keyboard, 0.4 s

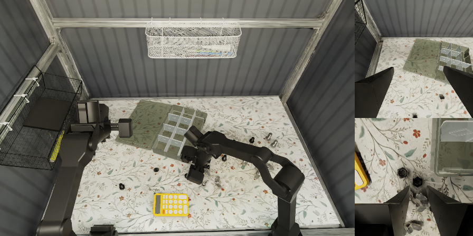R 78 840 409, -20 98 7, 32 0 95, 29. L -242 595 459, 0 65 76, 100 -1 1, 86. Camera 887, 0 77 63, 100 0 0

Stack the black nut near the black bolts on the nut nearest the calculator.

R> a4 f18 w1
